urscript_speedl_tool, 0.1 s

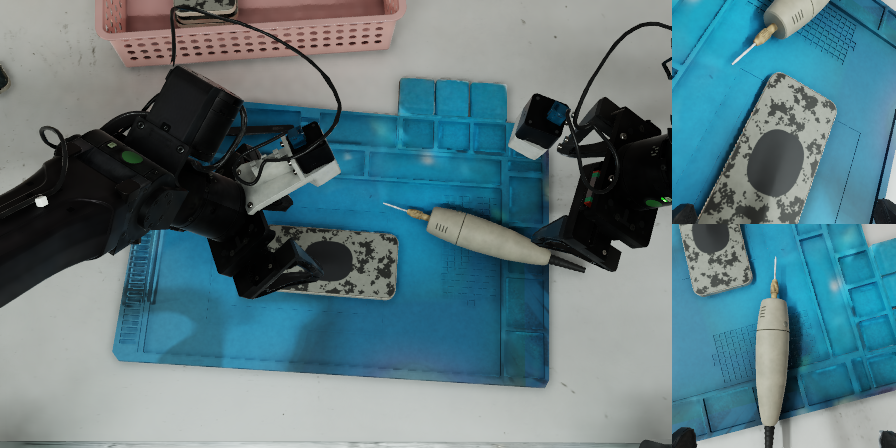R 206 716 273, -49 86 16, 35 2 94, 86. L -39 780 253, 65 76 -2, 33 -31 -89, 86. Camera 859, 0 95 32, 100 0 0

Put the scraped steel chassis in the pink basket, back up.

speedl(in_tool([0.000, 0.000, 0.000, 0.00, 0.00, 0.00]), a=5) # right
rq_move(1) # right
speedl(in_tool([0.032, 0.010, 0.021, 0.09, -0.05, 0.66]), a=5) # left
rq_move(0) # left
